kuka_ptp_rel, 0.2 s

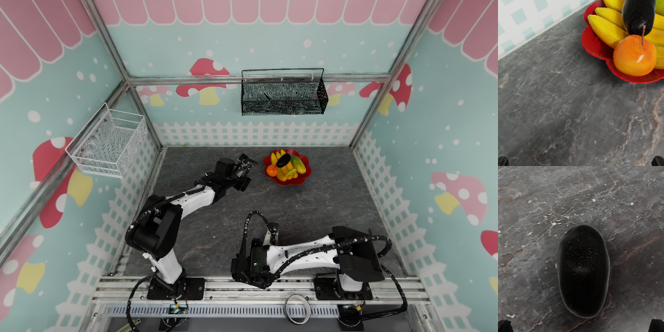R joints 85 103 66 -64 44 105, 135 -43 92, 68 -19 -71, -26 -97 1, 84. L joints -28 99 60 7 4 13, 436 69 148, 72 -43 -54, -60 -78 -18, 84. Camera -131 36 890, 63 0 -77, 0 -100 0

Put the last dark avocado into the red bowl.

R: GRIP(85.0)
L: PTP_REL {A1 0.91, A2 -3.93, A3 -5.47, A4 1.82, A5 0.08, A6 0.18}
L: GRIP(85.3)
